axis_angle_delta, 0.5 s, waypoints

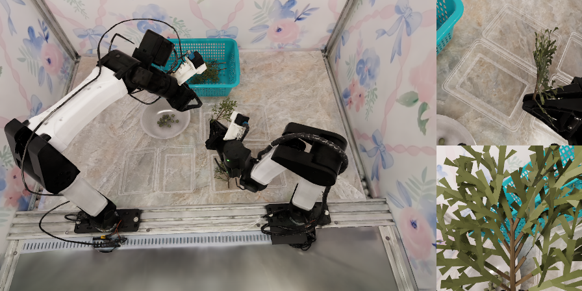R 278 -43 136, 94 33 -8, 21 -74 -63, 7. L 302 17 244, 21 -60 -77, -85 -50 15, 58. Camera -169 -39 838, 46 -2 -89, -4 -100 0

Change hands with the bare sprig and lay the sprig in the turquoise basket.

right position: 0.0 0.0 0.0; rotation: 0.87 -0.49 -0.02 0.1; gripper: 0.0
left position: -0.2 -6.1 -3.0; rotation: -0.18 -0.12 -0.98 6.9; gripper: 5.8
